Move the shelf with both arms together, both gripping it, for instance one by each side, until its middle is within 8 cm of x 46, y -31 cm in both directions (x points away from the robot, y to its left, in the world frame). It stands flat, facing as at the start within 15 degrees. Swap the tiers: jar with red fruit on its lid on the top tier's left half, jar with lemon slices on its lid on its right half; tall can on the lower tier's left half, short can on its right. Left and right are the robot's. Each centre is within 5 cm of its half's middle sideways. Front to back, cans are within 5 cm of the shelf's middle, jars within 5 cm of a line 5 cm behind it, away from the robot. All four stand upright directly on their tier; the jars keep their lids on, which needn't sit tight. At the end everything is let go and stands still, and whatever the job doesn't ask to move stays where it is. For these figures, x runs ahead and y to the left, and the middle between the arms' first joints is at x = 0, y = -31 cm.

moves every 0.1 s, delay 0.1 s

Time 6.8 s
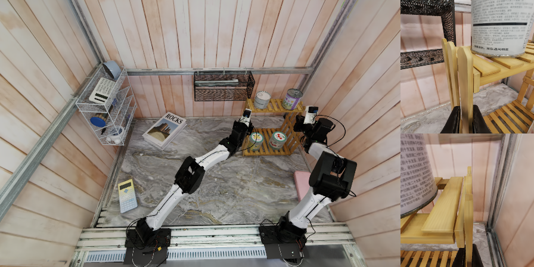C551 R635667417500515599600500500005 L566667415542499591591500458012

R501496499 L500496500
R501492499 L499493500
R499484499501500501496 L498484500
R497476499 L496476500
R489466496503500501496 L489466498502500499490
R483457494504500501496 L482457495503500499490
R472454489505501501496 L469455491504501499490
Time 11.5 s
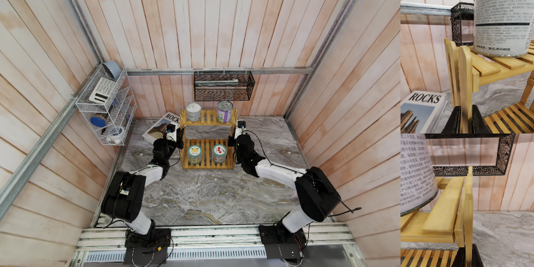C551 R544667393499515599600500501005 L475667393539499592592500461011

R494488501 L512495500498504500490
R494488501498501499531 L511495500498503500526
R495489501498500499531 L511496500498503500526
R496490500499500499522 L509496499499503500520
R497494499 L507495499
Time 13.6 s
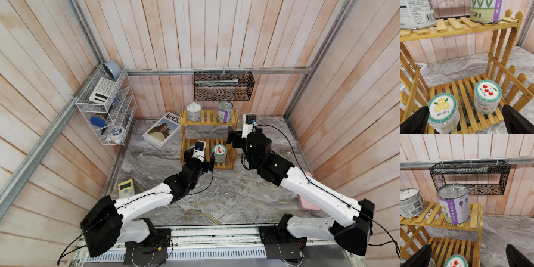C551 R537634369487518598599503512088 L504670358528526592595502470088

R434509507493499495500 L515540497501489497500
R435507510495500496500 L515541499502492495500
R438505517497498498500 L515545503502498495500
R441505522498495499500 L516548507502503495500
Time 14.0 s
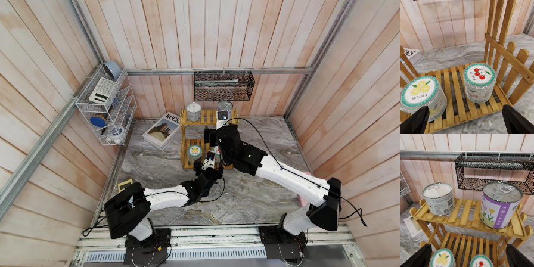C551 R512636372482525595598500518088 L513686356523530592597505474088

R455509529499490499500 L513541514502510495500
R463512533499485499500 L514534519502516494500
R477511527500484499500 L508517520503516494500
R486503524501486501500 L507506515504515494500
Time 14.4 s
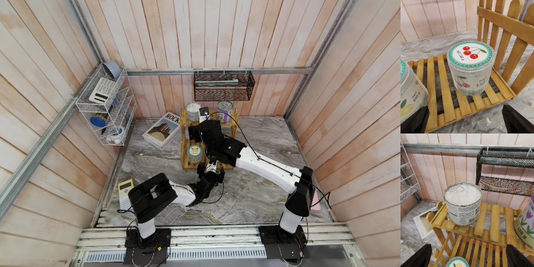C551 R498641381475529593596499526088 L517703361531533589594503466088

R489496511502489502500 L507498505504511496500
R489493504503492502500 L505497500503507497500
R490494500503494501500 L501500498502504499500
R492495500503496501500 L498503498
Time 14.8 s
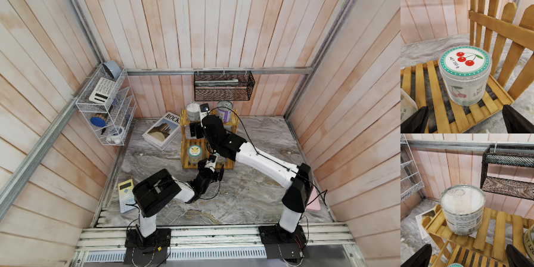C551 R497642386468529590594500533088 L520703363541529586590500457088

R494496500502497501500 L496504499
R495496501502498501500 L494505499
R496498501 L494505500
R497499501 L496503500
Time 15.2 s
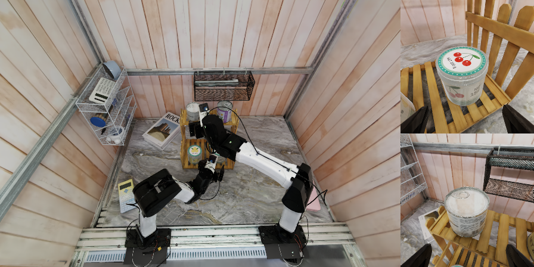C551 R496641386466528590594500535088 L520703363543528586589500455088

R498500500 L498501501
hold
hold
hold
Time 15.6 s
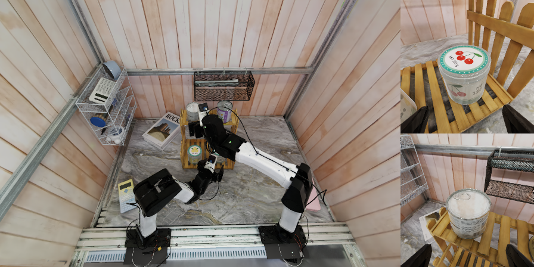C551 R496640386465527590593500536088 L519703363543528586590500456088

hold
R498503504 L502505505
R496506509 L504508510
R491509521 L510512521
R489510530 L517508531
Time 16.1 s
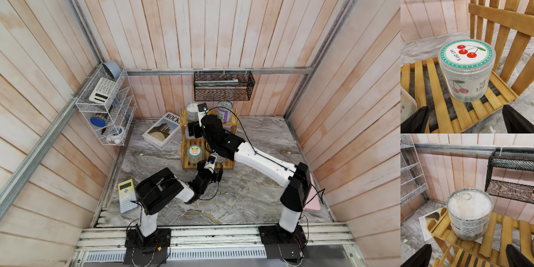C551 R494642387465527590593500536088 L518707364541530586590501456088

R488506534 L522498535502501497500
R492503535 L522493534503501497500
R494498529 L519490527502502498500
R495498523 L517494523
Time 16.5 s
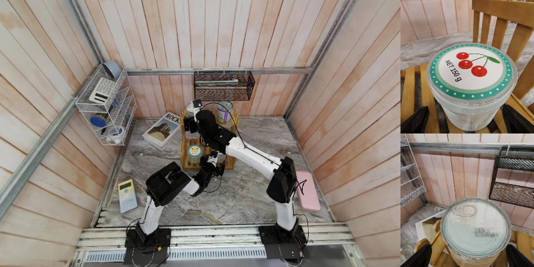C551 R489644398465526590593500536088 L523709375541528587590500457088

R497502517 L513498517
R498506514498499497500 L511501515
R500509511497500496500 L509502511
R501509510497500496500 L508502509
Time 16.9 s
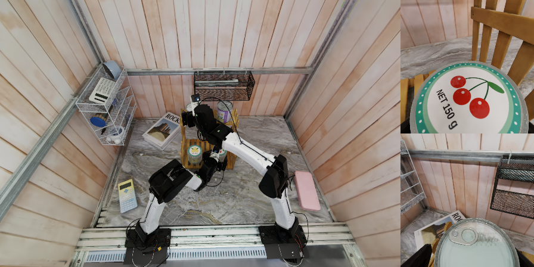C551 R487642403465524591593501536088 L526708381542527587590500457088

R502508507497500497500 L506501506
R503508504497500497500 L505500504
R504508502497500497500 L505500502
R504507502497500498500 L505499502
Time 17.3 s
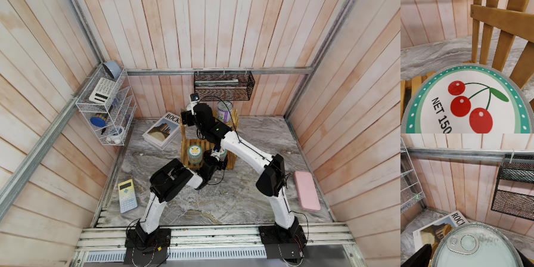C551 R486642405465525590593500536088 L527708382542528586590500456088

R504507502498500498500 L504499502
R504506502 L502500501
R504506502498501498460 L501501500500500500460
R503505501498501498460 L500501500500500500460
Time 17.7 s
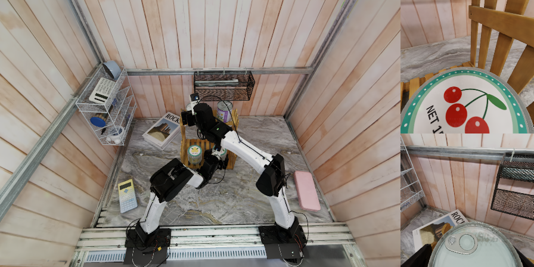C551 R487643405465526590593500537081 L528708383542528586590500456085

R501504500499500499473 L500501500500500500464
R500504500499500499472 L500501500500500500464
R500504500499500499472 L500500500500500500464
R501499500 L500496500
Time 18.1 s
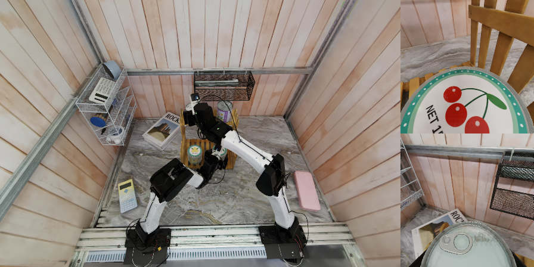C551 R487643405465526590593500537074 L528708383542528586590500456081

R501494500 L500491500
R500487500 L500484500
R500480500 L500477499
R501481500 L500478499
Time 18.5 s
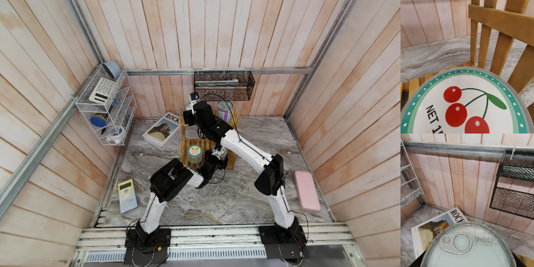C551 R487643406465529589593499537074 L528708383542529586590501456081

R501483499 L499478499
R502486498502500502490 L501478500502500497490
R501487499503500503490 L501479500503500497490
R500484500504500504490 L501479500503500497490
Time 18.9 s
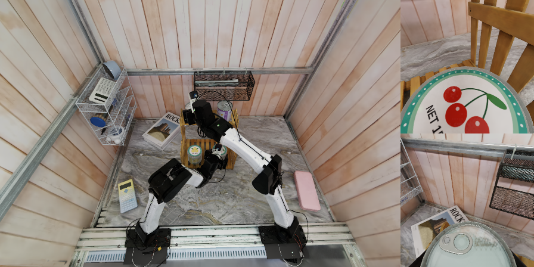C551 R487642405466532589593498537074 L528708382541532585590502456081

R500483500504500504490 L501478501503500497490
R500484500504500504490 L501479501503500497490
R500484500504500504490 L502481501503500496490
R500485500504500504490 L501488501502500497490
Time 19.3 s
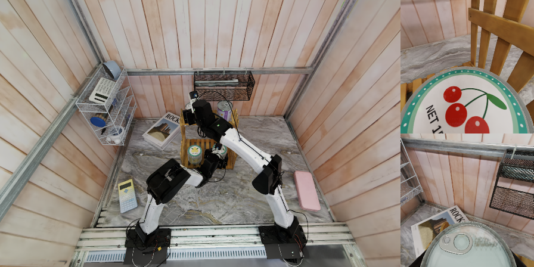C551 R487642405466531589593498537074 L528705382542531585590501456081

R501487499503500503490 L501494501
R501490499 L501498501
R502493498 L501498501
R502494498 L501498501
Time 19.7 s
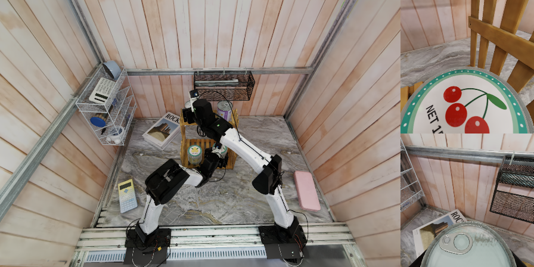C551 R486640406465528589593499537074 L528703382542530586590501456081

R502495498 L501498501
R502495498 L501498501
R502495498 L501498501
R502496498 L501498501
R502496498 L501498501
R501498499
hold
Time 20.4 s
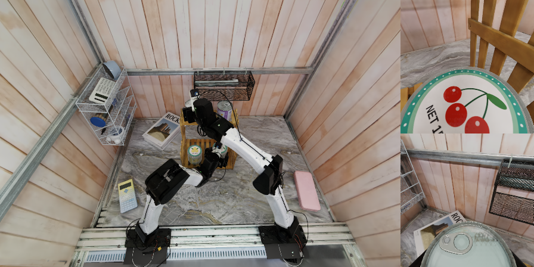C551 R487638405465527590593500537074 L528702383542529586590501456081

R499505501
R499506501
R499505501
R499505501
R499505501
R500502495 L499495498
R502499490 L499489497
R508491476 L497474493
R516477464 L495460489
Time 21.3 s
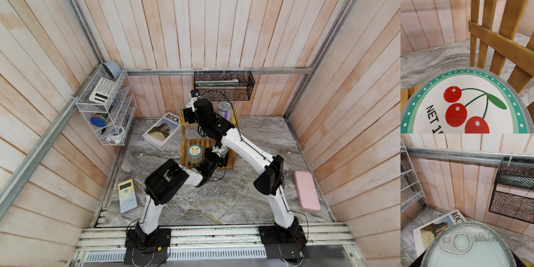C551 R488639405465529589593499537074 L528701383542528586590500456081

R527460448502501502490 L489450483
R536449439503502503490 L484449479499499502490
R551453442503503503490 L478465473497498504490
R562464450502505503490 L472483468495498506490
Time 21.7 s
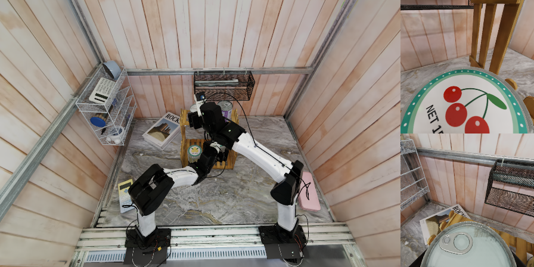C551 R495630389463528589592498539074 L526679380544521587590497456081

R570484461499507501490 L461502466493496508490
R570498468498507499490 L452512466492495509490
R567516475497509498490 L441507469493494508490
R563529478497511498490 L433499472494493507490
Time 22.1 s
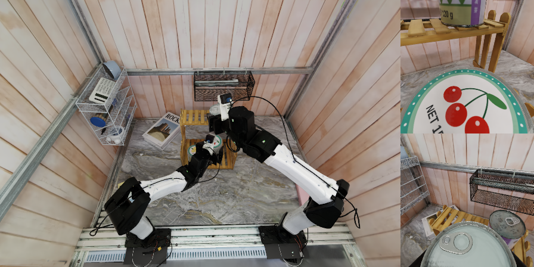C551 R517620373466524591594500535074 L515670369543522588590497457081

R549543482497513499490 L427490477495492506490
R538549487499515500490 L425488481495492506490
R522556493500519501490 L436483485493493507490
R511560496501521502490 L447482488491495509490
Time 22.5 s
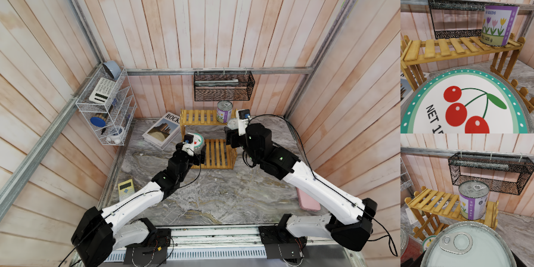C551 R534634366477529593597497525074 L492656363534518592594495467081

R494561498503522504490 L469473495489497510490
R484561499504523504490 L484461500490498509490
R477562506504524505490 L500457509491498508490
R475565510504525504490 L507464518491498509490
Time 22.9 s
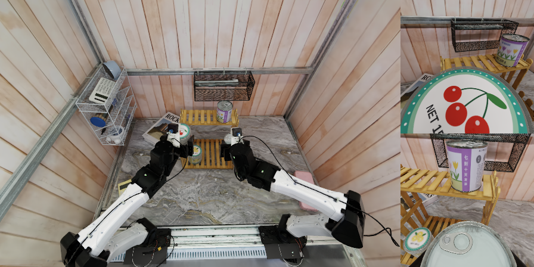C551 R531655364493530595599495509074 L481636363528518594596495472081

R483563520505523504490 L513484537489496509490
R489561527505521504490 L515497551489495509490
R498552536506516505490 L516512564490495509490
R503545542505513505490 L516521571492495507490
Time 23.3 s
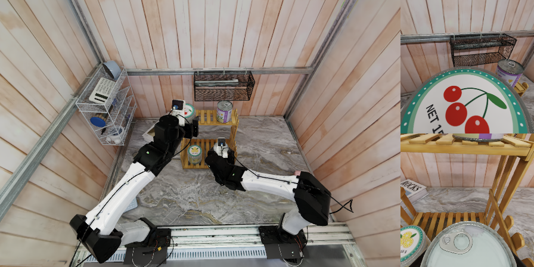C551 R523678369508530595600494493074 L487622375526521594597496474081

R508541545505510505490 L517530569493496506490
R507542544504507503490 L518533567495497505490
R501540535504503502490 L515533552497499504490
R496539527503501502490 L512530540
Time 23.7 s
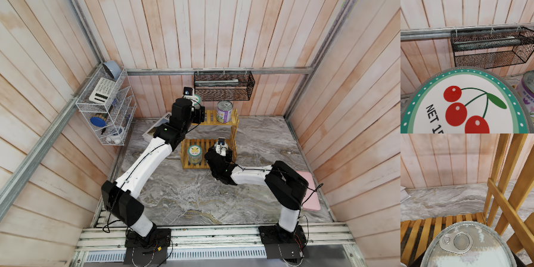C551 R527693383518529594598497482074 L492629397519528594598498480081

R494531517503500502490 L507525524
R494526512 L505520516
R495520507 L504519510
R496517505 L503525508
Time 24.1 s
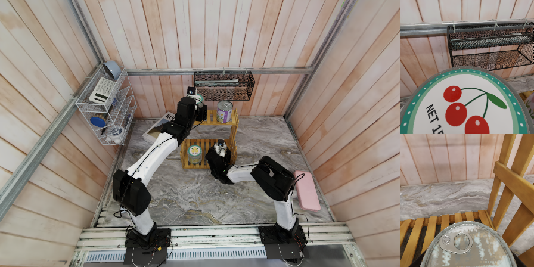C551 R527702388518527595598498482074 L494634405519527594598498480081

R497514503 L502526506498500503490
R499512502 L501522506498500504490
R499512501 L501519505498500504490
R500512501 L501518505497500504490
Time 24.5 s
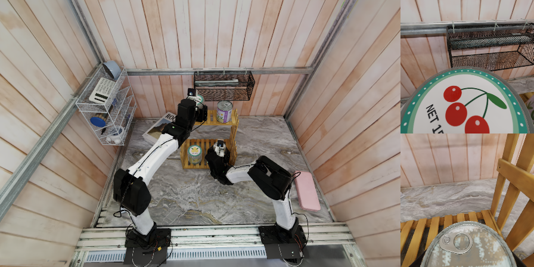C551 R526703389517525595598501482074 L494636405520526595598497480081

R500513500498500498490 L500520504497500504490
R500513500498500497490 L500520504497500504490
R500512500498501498490 L500519504497500504490
R500508500 L500515503497499503490
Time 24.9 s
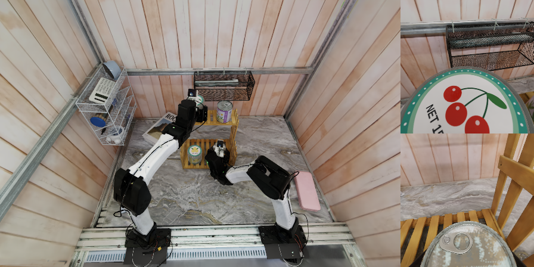C551 R526705389517526595598500482074 L495638406520526594598499480081

R500502501 L499507502
L499502500
hold
hold
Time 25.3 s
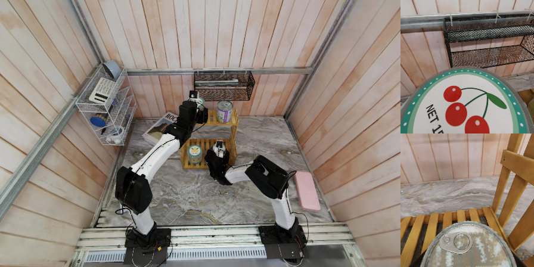C551 R525706389517526595598499482074 L495641406519528594598500480081

R502500499
hold
hold
hold
